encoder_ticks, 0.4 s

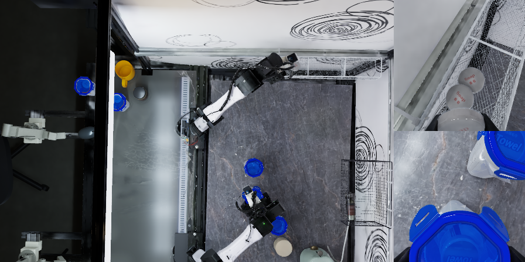R joints 40 108 98 -71 -19 -81, 266 -12 166, -9 36 -93, 85 51 12, 85. L joints 40 103 138 -78 9 9, 339 553 412, 66 33 -68, 45 -89 -1, 40. Camera 23 256 2016, -1 2 -100, 100 2 -1
2503,3272,3162,1245,1834,1130,85,2506,3215,3617,1157,2151,2155,40

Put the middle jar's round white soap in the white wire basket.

2501,3286,3157,1248,1836,1134,80,2507,3231,3614,1147,2149,2157,33
